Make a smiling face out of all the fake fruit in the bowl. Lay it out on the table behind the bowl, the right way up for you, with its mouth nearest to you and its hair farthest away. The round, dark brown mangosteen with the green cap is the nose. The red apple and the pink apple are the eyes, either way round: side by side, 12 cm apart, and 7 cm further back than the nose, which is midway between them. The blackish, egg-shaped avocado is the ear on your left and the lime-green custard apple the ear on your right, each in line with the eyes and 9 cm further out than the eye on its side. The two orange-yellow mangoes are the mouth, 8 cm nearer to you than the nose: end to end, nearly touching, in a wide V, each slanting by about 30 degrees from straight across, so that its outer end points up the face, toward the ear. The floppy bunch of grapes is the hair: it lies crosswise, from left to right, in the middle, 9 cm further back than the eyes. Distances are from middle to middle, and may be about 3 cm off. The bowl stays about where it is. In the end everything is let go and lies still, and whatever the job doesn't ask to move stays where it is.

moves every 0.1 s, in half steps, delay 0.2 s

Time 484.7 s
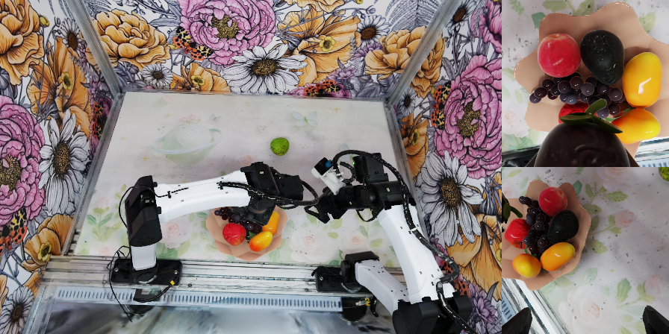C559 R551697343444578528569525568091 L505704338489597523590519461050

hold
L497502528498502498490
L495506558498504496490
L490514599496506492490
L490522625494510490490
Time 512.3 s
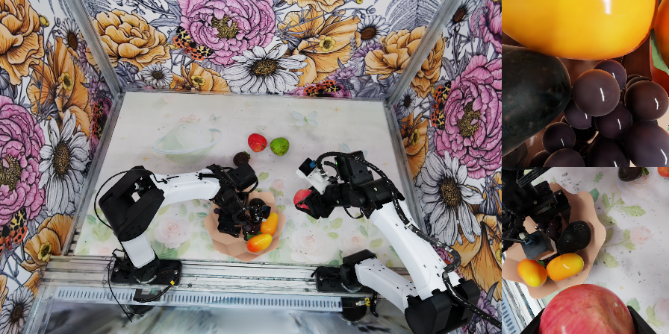C559 R542697344441577525561522576061 L499736340525596485479490403092

L506508506
L504508504
L502508504
L502508504
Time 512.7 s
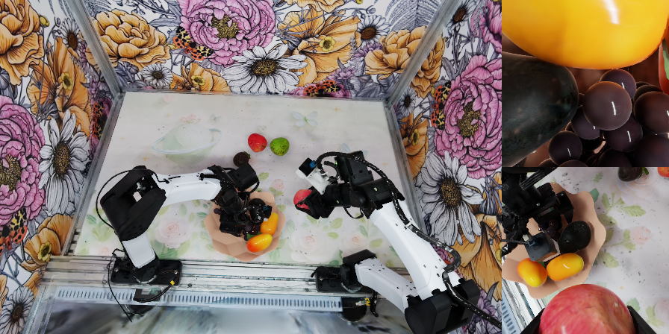C559 R542697344441577525561522576061 L500736341526595486479491403092

L502504502
hold
hold
hold
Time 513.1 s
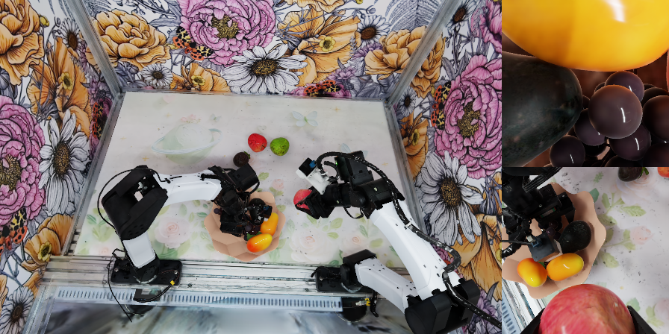C559 R542697344441577525561522576061 L500737341526596487480492402092

hold
L500500502500500500460
L500500506500500500460
L500500508500500500460
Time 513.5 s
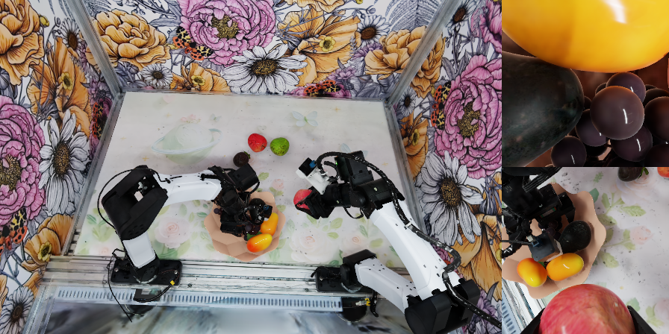C559 R542697344441577525561522576061 L500737341526596487480492402074

L502500508500500500460
L502500508500502500460
L502500506500502500460
L502498506500500500460
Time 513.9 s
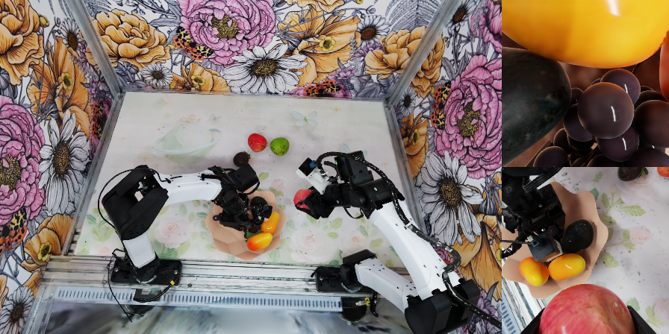C559 R542697344441577525561522576061 L500738341526596487480492402050

L502498506
L504498506
L504498506
L502470506
L500440504
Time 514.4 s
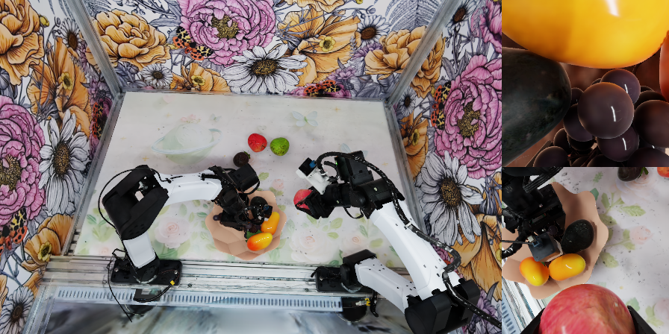C559 R542697344441577525561522576061 L501738341526596486480491402050

L500392502
L500352502
L496318498
L490302492
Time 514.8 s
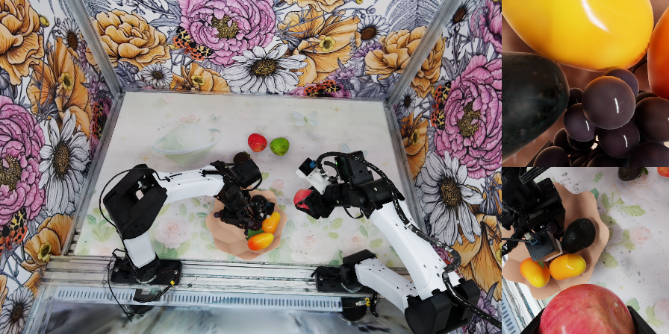C559 R542697344441577525561522576061 L502728342525596486480490402050

L477362483
L469426477494500504490
L463478472492500508490
L473488479494500506490
